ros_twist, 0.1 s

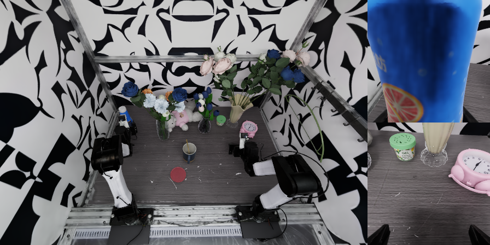R 368 -290 58, 86 -4 -50, -1 -100 6, 94. L 508 403 111, 97 15 -18, 16 -99 0, 64. Camera -128 69 887, 63 -2 -77, -2 -100 1

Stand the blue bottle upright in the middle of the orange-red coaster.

right_twist: {linear: {x: 0.000, y: 0.000, z: 0.000}, angular: {x: 0.00, y: 0.00, z: 0.00}}
right_gripper: {position: 0.094}
left_twist: {linear: {x: 0.001, y: -0.001, z: -0.006}, angular: {x: -0.02, y: 0.03, z: -0.02}}
left_gripper: {position: 0.036}
